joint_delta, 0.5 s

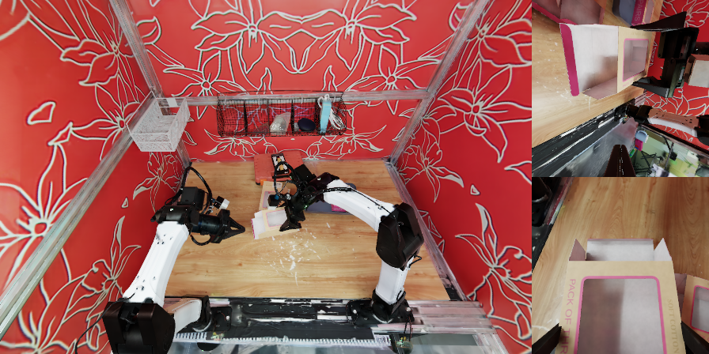R joints 36 106 89 -52 -36 -56, 287 19 163, -11 67 -74, 99 14 -1, 90. L joints -4 68 62 -66 53 -25, 214 152 229, 12 -82 -56, 13 -55 83, 0. Camera -135 55 868, 67 1 -74, -3 -100 -4

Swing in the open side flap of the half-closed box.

R489512526482463472496 L495489496520487484500
